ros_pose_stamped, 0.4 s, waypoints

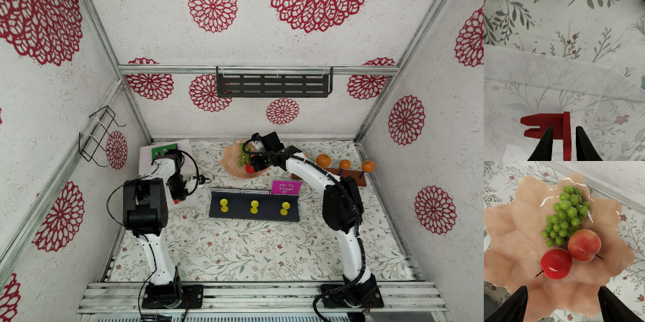R 512 -6 124, 55 33 -77, 52 -86 0, 71. L 373 332 43, 1 0 -100, -92 -40 0, 22. Camera -115 75 894, 63 -1 -78, 0 -100 0
right_pose: {position: {x: 0.5118, y: -0.0061, z: 0.1241}, orientation: {x: -0.906, y: -0.253, z: -0.326, w: 0.089}}
right_gripper: {position: 0.0715}
left_pose: {position: {x: 0.3728, y: 0.3323, z: 0.0432}, orientation: {x: -0.837, y: 0.547, z: -0.002, w: 0.001}}
left_gripper: {position: 0.0225}

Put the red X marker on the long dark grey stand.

right_pose: {position: {x: 0.5118, y: -0.0063, z: 0.1241}, orientation: {x: -0.907, y: -0.253, z: -0.326, w: 0.088}}
right_gripper: {position: 0.0723}
left_pose: {position: {x: 0.3729, y: 0.3341, z: 0.0426}, orientation: {x: -0.838, y: 0.546, z: 0.001, w: -0.001}}
left_gripper: {position: 0.0082}
